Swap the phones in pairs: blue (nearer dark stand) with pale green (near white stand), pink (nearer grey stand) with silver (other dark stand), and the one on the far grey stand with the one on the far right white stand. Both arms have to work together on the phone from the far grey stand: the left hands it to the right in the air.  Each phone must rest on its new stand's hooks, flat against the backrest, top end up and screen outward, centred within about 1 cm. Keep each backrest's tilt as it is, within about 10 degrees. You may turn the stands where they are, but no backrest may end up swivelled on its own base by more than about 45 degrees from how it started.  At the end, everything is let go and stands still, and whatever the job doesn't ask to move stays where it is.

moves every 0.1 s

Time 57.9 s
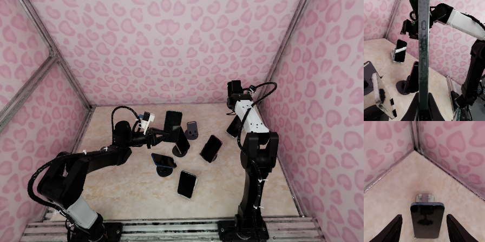C550 R579673414551570549569500428059 L482662365598502519517448416008

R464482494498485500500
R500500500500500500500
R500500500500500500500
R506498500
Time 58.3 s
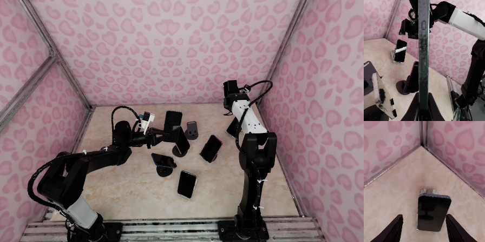C550 R575673414548571551574498433058 L482662365598502519517448416008

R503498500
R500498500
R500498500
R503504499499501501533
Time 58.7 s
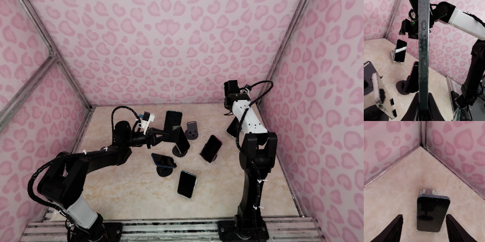C550 R575673414548571551574498432065 L482662365598502519517448416008

R505511497498502502533
R510523494495503505518
R513533492493504507500
R511530492493504507500
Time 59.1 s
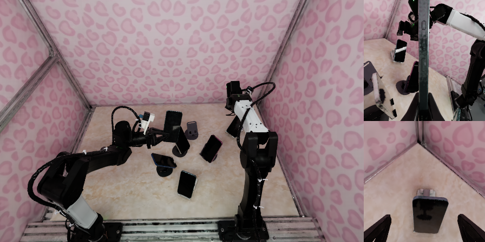C550 R578677414547574547572498431090 L482662365598502519517448416008

R509533492494504507500
R506532494495504507500
R504526495497504506500
R506523501499504505500
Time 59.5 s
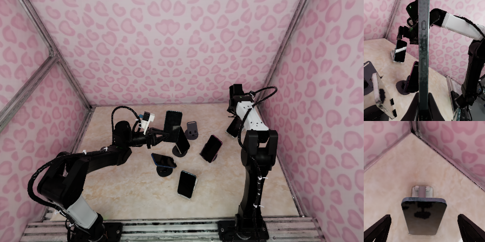C550 R581684413545579542570498429090 L482662365598502519517448416008

R506519504501504504500
R507517506503504503500
R505512506503504502500
R504510504503503502500
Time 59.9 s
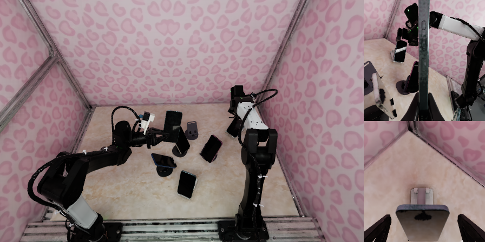C550 R583688414545579542568500427090 L482662365598502519517448416008

R504511503502502501500
R504512503
R505514502
R502513503
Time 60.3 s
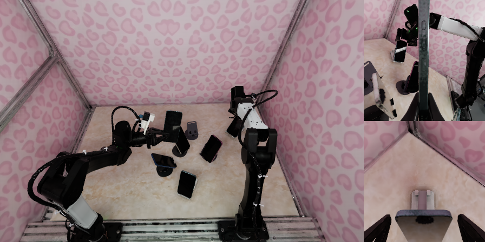C550 R584689415545578543567501426090 L482662365598502519517448416008

R500512504499500500500
R499509503
R499505503
R499500503
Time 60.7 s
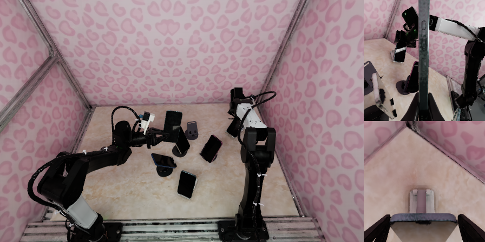C550 R584692415545579541567500426090 L482662365598502519517448416008

R499497503
R500497503
R500498503
R500498502
